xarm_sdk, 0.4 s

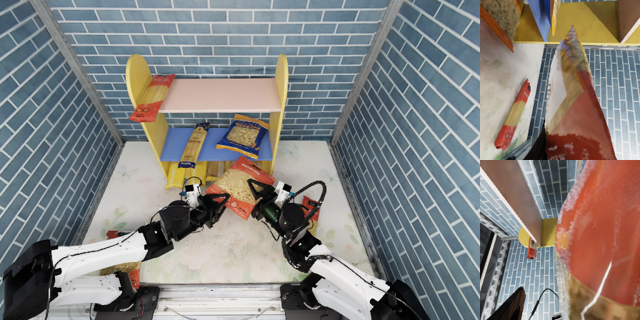R 273 -102 256, 79 61 3, -3 9 -100, 71. L 243 -24 245, 65 -75 -16, 13 -10 99, 25. Camera -123 -65 881, 64 -1 -77, -1 -100 0
right.set_servo_cartesian([273.4, -102.3, 256.4, -88.4, 5.2, -51.9])
right.set_gripper_position(656)
left.set_servo_cartesian([243.1, -24.0, 245.0, 99.0, 1.7, 41.3])
left.set_gripper_position(233)

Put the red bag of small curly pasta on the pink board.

right.set_servo_cartesian([266.7, -106.8, 240.8, -91.4, 5.0, -52.1])
right.set_gripper_position(849)
left.set_servo_cartesian([244.0, -17.4, 246.2, 97.8, 1.6, 40.4])
left.set_gripper_position(0)
